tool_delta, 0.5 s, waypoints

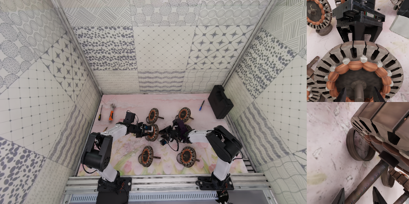R 58 871 404, -76 60 26, -37 -72 59, 35. L -32 823 396, 80 58 12, -6 27 -96, 37. Camera 906, 0 77 63, 100 0 0

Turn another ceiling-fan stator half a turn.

R500500500500500500499 L501500500500501500463
